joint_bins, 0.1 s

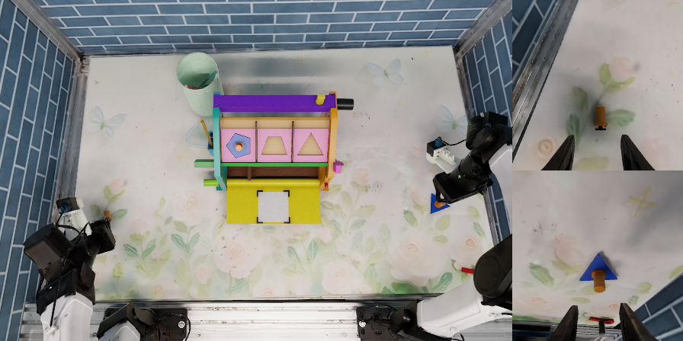R joints -18 113 85 -72 10 -38, 299 -439 72, -22 -10 -97, 34 -94 2, 38. L joints 34 59 22 -14 10 14, 237 428 67, 60 19 -77, 28 -96 -1, 44. Camera 154 18 868, 26 2 -97, -1 -100 -2

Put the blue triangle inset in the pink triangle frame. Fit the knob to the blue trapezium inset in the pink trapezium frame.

128 128 128 128 128 128 109 128 128 128 128 128 128 123
